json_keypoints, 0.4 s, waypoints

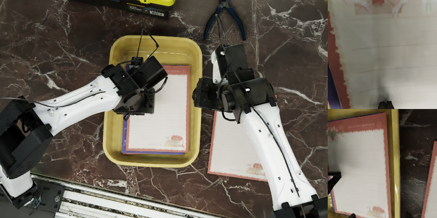R 317 -98 148, 13 37 -92, 12 -93 -35, 45. L 281 58 31, 3 -13 -99, 16 -98 13, 0. Camera 74 -53 1078, 20 4 -98, 21 -98 0
{"right": {"points": [301.7, -141.8, 258.2, 313.3, -67.6, 159.0, 321.0, -128.3, 136.0]}, "left": {"points": [277.8, 73.4, 150.3, 282.4, 48.4, 32.5, 279.2, 68.0, 30.0]}}

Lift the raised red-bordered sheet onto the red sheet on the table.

{"right": {"points": [308.7, -129.7, 212.1, 318.1, -55.4, 112.7, 326.6, -116.5, 89.6]}, "left": {"points": [281.0, 54.0, 131.6, 287.0, 11.1, 19.2, 283.8, 30.1, 13.6]}}
